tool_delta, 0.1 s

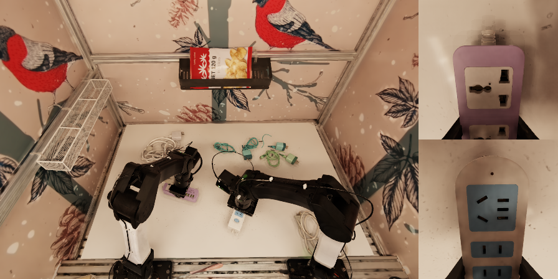R 125 829 336, 7 99 13, 91 -1 -42, 50. L -133 852 421, -16 99 3, 29 2 96, 48. Camera 882, -1 77 64, 100 1 0

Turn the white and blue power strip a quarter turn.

R490498517495502533457 L500500500500500500456
